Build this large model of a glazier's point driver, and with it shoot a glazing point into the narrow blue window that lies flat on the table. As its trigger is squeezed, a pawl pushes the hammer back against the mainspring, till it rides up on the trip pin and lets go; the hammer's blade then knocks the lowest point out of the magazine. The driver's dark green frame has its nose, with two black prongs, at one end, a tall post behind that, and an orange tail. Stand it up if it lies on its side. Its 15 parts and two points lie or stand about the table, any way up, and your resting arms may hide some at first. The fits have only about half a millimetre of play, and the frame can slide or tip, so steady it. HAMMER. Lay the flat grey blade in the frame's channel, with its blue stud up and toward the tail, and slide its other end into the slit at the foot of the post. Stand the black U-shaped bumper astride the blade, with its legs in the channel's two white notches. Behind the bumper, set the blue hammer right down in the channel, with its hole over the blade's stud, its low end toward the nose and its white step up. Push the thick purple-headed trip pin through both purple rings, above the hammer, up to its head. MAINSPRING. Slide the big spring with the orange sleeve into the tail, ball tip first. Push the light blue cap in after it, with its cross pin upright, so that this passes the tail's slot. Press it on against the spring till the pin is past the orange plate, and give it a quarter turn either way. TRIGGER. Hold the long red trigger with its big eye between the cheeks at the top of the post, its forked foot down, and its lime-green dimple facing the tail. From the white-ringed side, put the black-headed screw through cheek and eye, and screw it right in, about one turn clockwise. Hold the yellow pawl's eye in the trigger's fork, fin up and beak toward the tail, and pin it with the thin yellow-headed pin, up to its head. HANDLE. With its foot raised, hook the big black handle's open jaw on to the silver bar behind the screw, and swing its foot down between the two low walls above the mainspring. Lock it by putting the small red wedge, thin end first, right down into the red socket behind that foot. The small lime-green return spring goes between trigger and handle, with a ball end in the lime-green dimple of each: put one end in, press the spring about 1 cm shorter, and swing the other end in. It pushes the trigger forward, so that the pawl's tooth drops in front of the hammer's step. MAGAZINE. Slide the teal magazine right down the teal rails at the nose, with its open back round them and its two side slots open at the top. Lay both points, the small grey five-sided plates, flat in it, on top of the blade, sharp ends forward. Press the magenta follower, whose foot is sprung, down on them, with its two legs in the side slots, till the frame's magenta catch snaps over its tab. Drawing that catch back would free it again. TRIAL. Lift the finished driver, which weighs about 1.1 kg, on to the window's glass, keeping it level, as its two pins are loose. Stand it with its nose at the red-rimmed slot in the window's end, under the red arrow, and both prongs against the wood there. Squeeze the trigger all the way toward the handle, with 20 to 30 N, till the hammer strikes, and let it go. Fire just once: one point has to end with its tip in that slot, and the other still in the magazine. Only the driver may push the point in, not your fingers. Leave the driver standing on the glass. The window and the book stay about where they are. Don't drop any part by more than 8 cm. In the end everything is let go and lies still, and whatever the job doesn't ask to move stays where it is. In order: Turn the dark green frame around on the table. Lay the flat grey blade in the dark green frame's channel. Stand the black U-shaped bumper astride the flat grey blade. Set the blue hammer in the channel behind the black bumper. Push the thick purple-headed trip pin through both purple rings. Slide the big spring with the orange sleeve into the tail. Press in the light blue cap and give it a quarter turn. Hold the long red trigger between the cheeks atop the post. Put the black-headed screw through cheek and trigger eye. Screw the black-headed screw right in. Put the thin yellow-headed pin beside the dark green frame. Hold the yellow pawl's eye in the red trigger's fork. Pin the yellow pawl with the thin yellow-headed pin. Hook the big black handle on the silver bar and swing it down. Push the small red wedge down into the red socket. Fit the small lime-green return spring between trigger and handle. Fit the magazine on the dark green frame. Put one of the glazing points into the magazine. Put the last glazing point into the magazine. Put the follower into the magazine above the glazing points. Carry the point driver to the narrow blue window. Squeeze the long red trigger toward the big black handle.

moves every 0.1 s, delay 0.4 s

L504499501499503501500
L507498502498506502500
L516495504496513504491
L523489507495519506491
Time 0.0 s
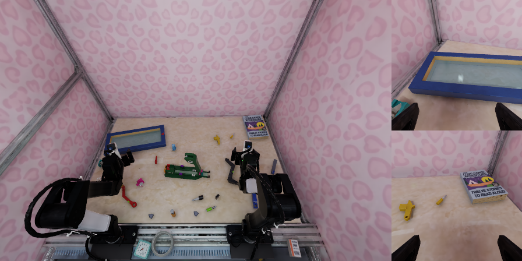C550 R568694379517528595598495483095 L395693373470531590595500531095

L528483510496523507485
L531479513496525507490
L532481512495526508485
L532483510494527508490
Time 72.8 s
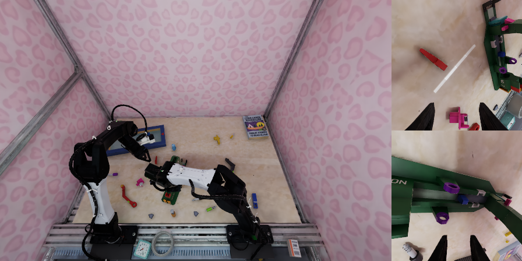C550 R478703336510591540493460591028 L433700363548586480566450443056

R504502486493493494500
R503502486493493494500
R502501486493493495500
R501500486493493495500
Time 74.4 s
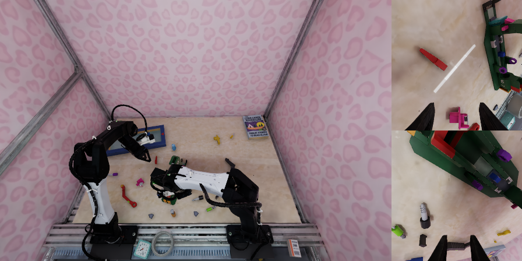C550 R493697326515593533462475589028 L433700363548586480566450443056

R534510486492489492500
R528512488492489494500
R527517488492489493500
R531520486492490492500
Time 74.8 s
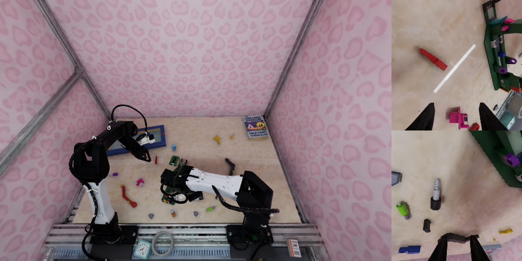C550 R505698323518593530451482585028 L433700363548586480566450443056

R527517488492491493500
R520514490493492495500
R513511492494494496500
R512510492494495496500
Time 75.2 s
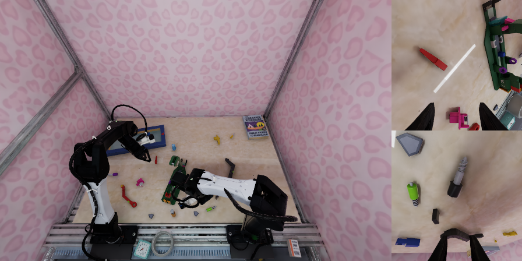C550 R514701320520594529442488580028 L433700363548586480566450443056

R511510492494496496500
R513511491494496496500
R513511491494496496500
R512510491494496496500
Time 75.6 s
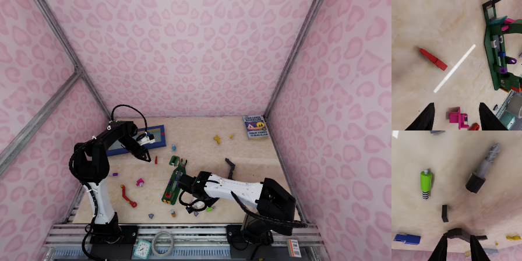C550 R519702319520594529437490577028 L433700363548586480566450443056

R512510492494497495500
R511510492494497495500
R509509492495498496500
R508508493495499497500
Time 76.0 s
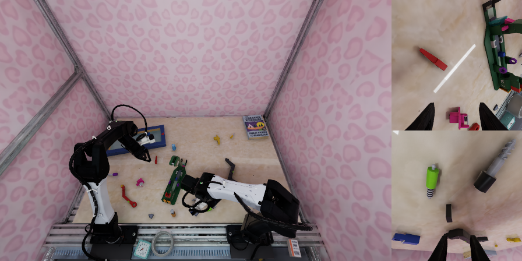C550 R522703319520594529434492575028 L433700363548586480566450443056

R506507493495499497500
R505507494495500497500
R505507493495500496500
R505507493495500496500
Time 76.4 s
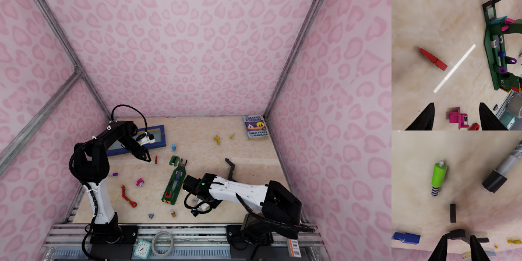C550 R523704318521594528432493573028 L433700363548586480566450443056

R505507493495500496500
R505506494496500496500
R505504495497500497500
R504502497
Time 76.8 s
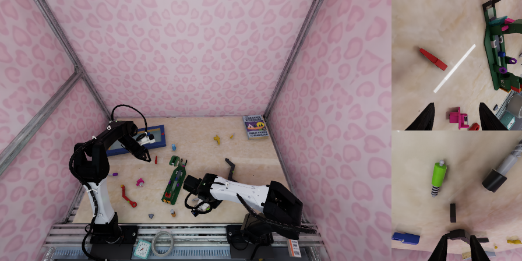C550 R523704318520594528432493573028 L433700363548586480566450443056

R502501499
hold
hold
hold
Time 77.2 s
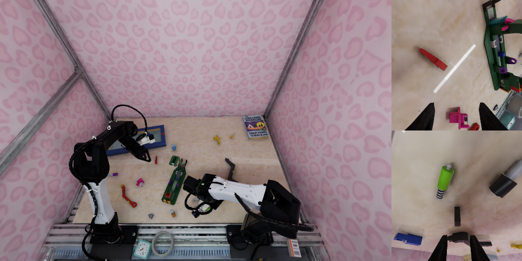C550 R524706317523594525432497573028 L433700363548586480566450443056

R501501501
R501503502
R503507504
R502511506
R501514508
R499514508
R497512508502500502500
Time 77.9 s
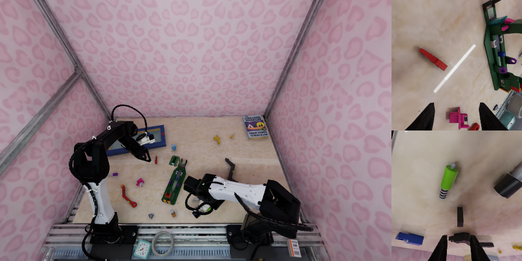C550 R526707316524594524432499573028 L433700363548586480566450443056

R496510508502500502500
R495509508502500502500
R496509507502499502500
R497508506502499502500
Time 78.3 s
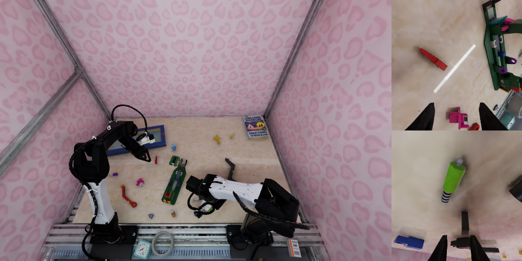C550 R528711317526594522433501574028 L433700363548586480566450443056

R497507506502499502500
R497506506503500502500
R496504506503500502500
R496502505502500502500
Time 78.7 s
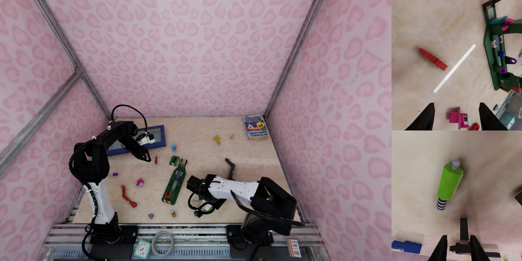C550 R528713318526594522433501574028 L433700363548586480566450443056

R496501505502500502500
R496500505
R496500504
R497500503
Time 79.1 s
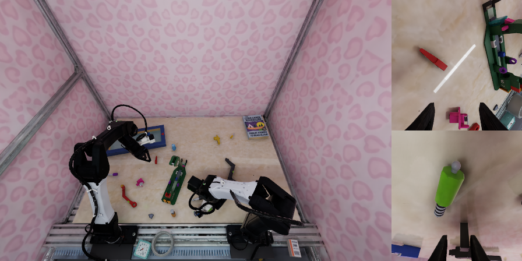C550 R528715319525594522433501574028 L433700363548586480566450443056

R498500502
hold
hold
hold
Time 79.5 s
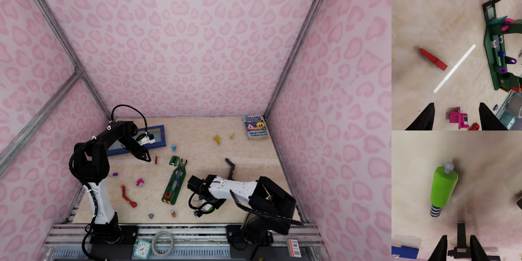C550 R528715319524594523433499574028 L433700363548586480566450443056

hold
R501500501501500500471
R501500501501500500471
R501500501501500500489
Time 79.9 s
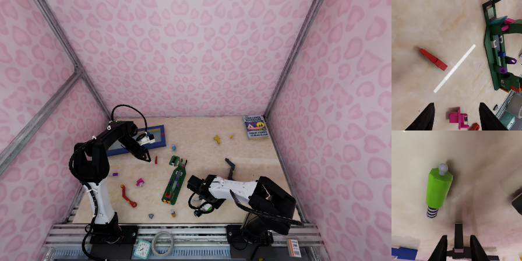C550 R527715319523594523433498574028 L433700363548586480566450443056

R501500500500500500492
R500500500500500500492
R500500500500500500492
hold
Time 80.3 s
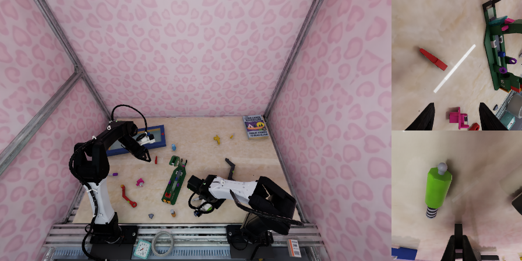C550 R527715320524594524433498574009 L433700363548586480566450443056

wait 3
R500493500
R500486500
R499476500500501502492
R497467502499502505492
R491470505498505513492
R488479505496508518492
R486489503493509522492
R481493503493509525492
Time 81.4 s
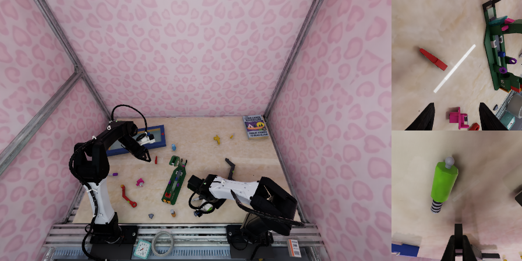C550 R528712320523594524433498574009 L433700363548586480566450443056

R477494504493509528492
R475494504494509529491
R474495504494509530491
R473494504494509530491
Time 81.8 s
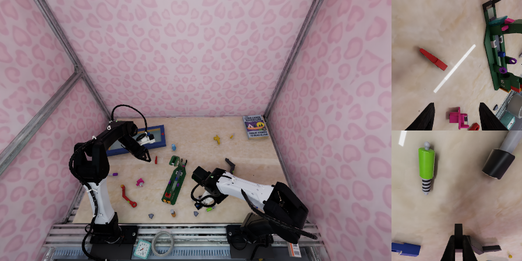C550 R527707323511597520443490582009 L433700363548586480566450443056

R472493505494509531491
R470491507495509532491
R466490509495509533491
R462489512496510533491
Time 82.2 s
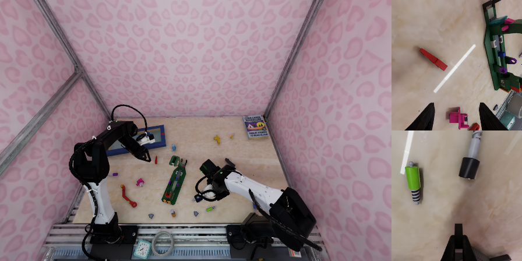C550 R525708324493599514455484588009 L433700363548586480566450443056

R456488516496510534491
R452487520496511534492
R450488522496511534491
R450487523496511534491
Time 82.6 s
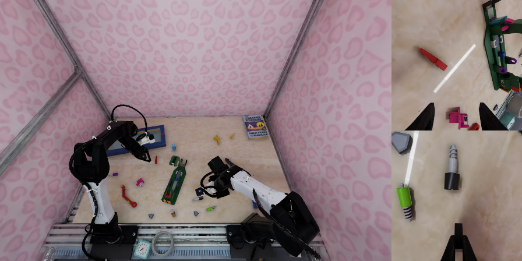C550 R521709326469594511472480594009 L433700363548586480566450443056

R450485524496511535491
R449483525496511535491
R449481526497511536491
R449478527498511536491
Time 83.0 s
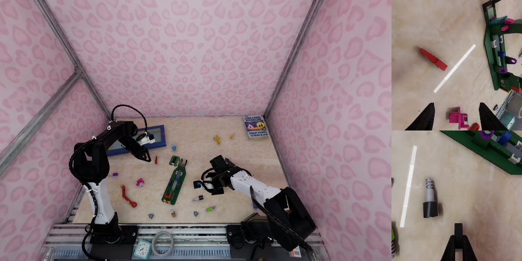C550 R511710330449585511489480597009 L433700363548586480566450443056

R449476528499510536491
R448473530500510537491
R448472530501508534491
R451471529502506531491
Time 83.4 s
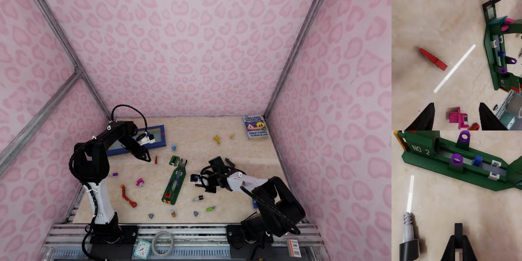C550 R501713336432572515508486599009 L433700363548586480566450443056

R458472527503505526491
R467472522504503521492
R471473520504502518492
R473474518505501516492
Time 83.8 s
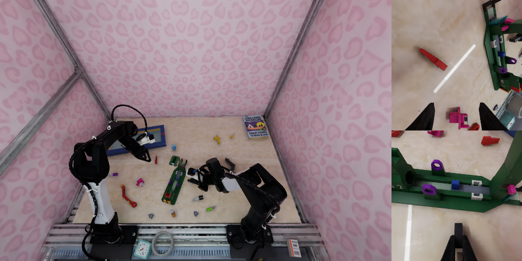C550 R491715343420555522523494597009 L433700363548586480566450443056

R473474518505500515491
R475475517506500514492
R477475516506500513492
R479475514506499512492
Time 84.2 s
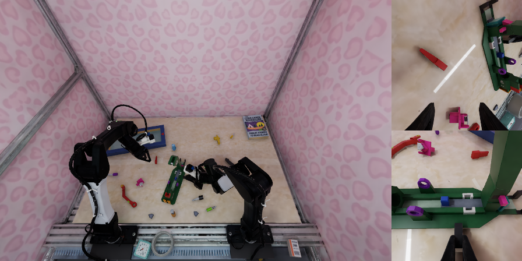C550 R486715346416548525528499596009 L433700363548586480566450443056

R479476514506499511492
R479477514506499511492
R480477513506499510491
R482477510506499510492
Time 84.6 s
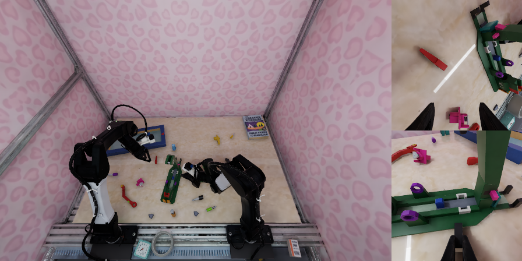C550 R482715349414543527531502595009 L433700363548586480566450443056

R485477508506499509492
R485477508507498508492
R486477507507498508492
R486477507507498508492
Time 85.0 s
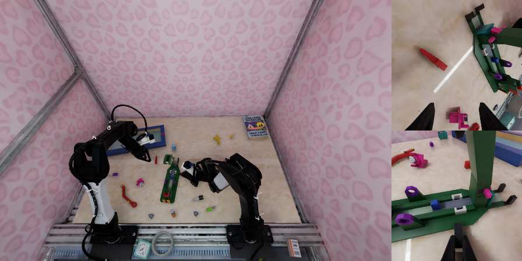C550 R481716351413541528532503595009 L433700363548586480566450443056

R487478506507498508491
R491483504505498506492
R496491502503499503492
R499497500
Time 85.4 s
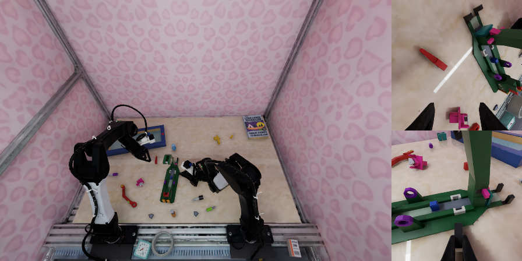C550 R479714352412539529532503595009 L433700363548586480566450443056

hold
hold
R501501498
hold
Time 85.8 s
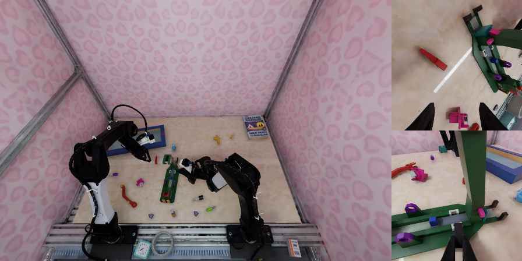C550 R477710354410533530531499595009 L433700363548586480566450443056

hold
hold
hold
hold
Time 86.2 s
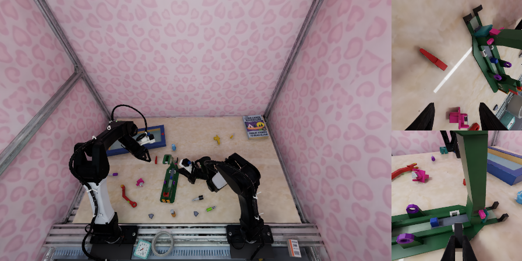C550 R477709353410532529531499595009 L433700363548586480566450443056

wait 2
R495503501499496500492
R488504502500492499492
R488504503500492499491
R487505502500491499492
R489506500499491498492
R489508500499491498492
R492506499499493498492
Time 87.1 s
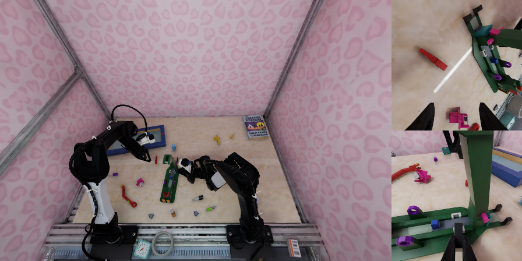C550 R474709354408532525526499597009 L433700363548586480566450443056

R493507498499494498492
R493507499499494498491
R492507501499493499492
R491506501499493499492
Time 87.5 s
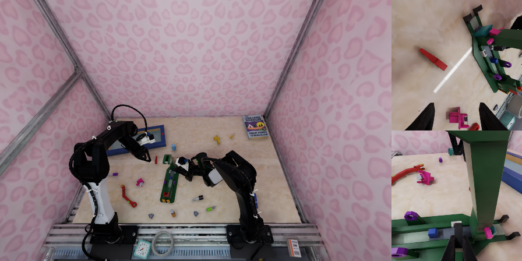C550 R471710355407532518519499598009 L433700363548586480566450443056

R493506499499494499491
R496505498499496498492
R498505498499497498492
R499505499
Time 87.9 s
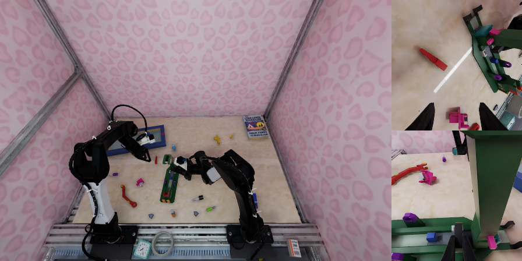C550 R468711355406532513513499599009 L433700363548586480566450443056

R499503500
R499503500
R499503500
R500503500
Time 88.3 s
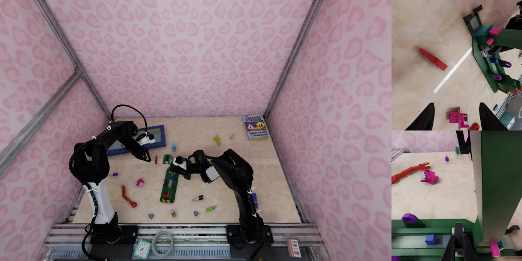C550 R468711355406532511511499599009 L433700363548586480566450443056

R500502500
hold
hold
hold
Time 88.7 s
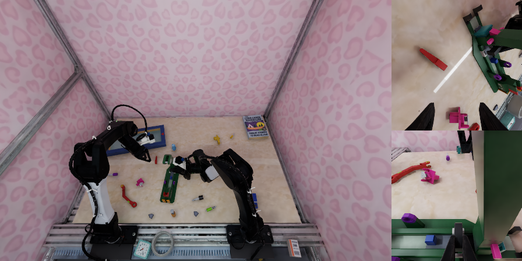C550 R467712355406533510510499600009 L433700363548586480566450443056

R500501500
R500503500
R499505500500501499492
R499505501
R500503501
R500503501
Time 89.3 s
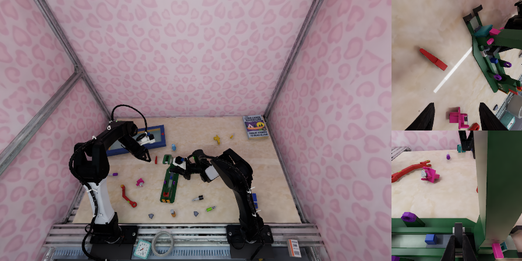C550 R467712355406534509510500600009 L433700363548586480566450443056

hold
hold
hold
hold
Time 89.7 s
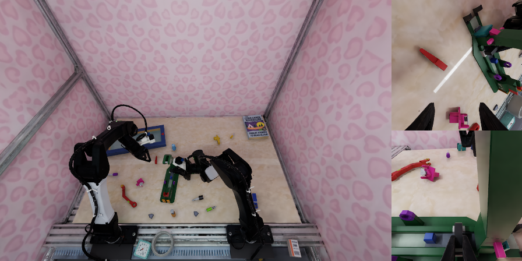C550 R467713355406534509510500600009 L433700363548586480566450443056

hold
hold
hold
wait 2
R500501499
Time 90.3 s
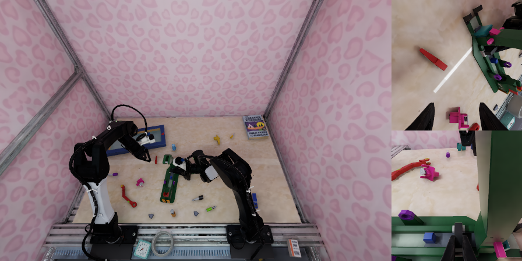C550 R467714355407534509510500600009 L433700363548586480566450443056

R499503498501500501492
R499503498
R499502499
hold
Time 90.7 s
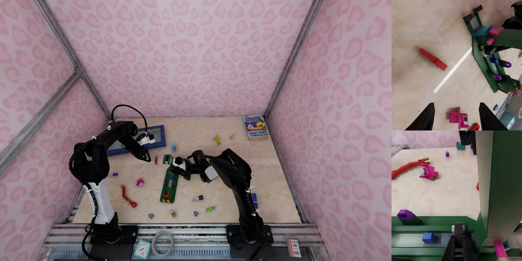C550 R467714355407534510510500599009 L433700363548586480566450443056

hold
hold
hold
R500500499499500500514
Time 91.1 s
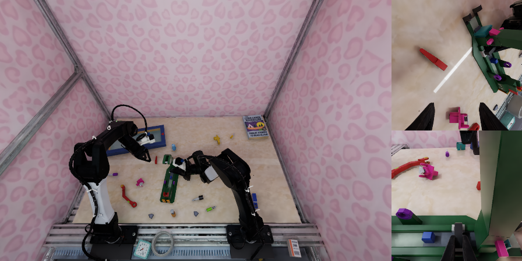C550 R467714355406534510510499599009 L433700363548586480566450443056

R500500499499500500508
R500500498499500500505
hold
hold
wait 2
